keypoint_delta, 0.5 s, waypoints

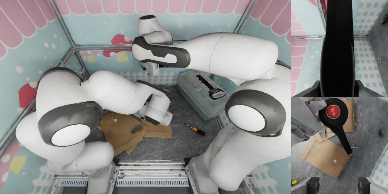R 5 460 574, 0 100 1, -48 -1 88, 50. L -116 593 453, -88 1 48, 0 100 -2, 26. Camera 887, -1 78 63, 100 1 0

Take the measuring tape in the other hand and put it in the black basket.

R503500498501501496496500504 L502468509546468559546520557
